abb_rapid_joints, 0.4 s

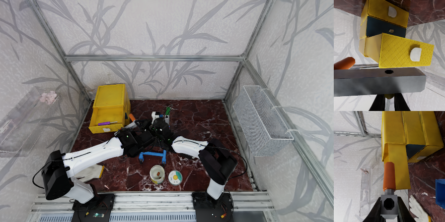R joints 46 100 58 31 -11 84, 346 92 231, 54 82 -16, -3 -18 -98, 22. L joints -54 89 70 -66 -71 87, 293 169 242, 79 53 -33, -59 79 -14, 14. Camera -119 -61 903, 63 -1 -77, -1 -100 1
T_ROB_R: MoveAbsJ [46.3,99.7,58.2,31.4,-10.8,83.5], vmax, fine, tool0;
T_ROB_R: g_MoveTo 22.0;
T_ROB_L: MoveAbsJ [-53.7,89.1,70.4,-65.9,-71.0,87.0], vmax, fine, tool0;
T_ROB_L: g_MoveTo 13.5;

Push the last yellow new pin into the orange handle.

T_ROB_R: MoveAbsJ [46.2,99.6,58.1,32.4,-11.6,83.9], vmax, fine, tool0;
T_ROB_R: g_MoveTo 15.5;
T_ROB_L: MoveAbsJ [-53.5,88.7,71.5,-66.8,-70.8,88.0], vmax, fine, tool0;
T_ROB_L: g_MoveTo 10.7;
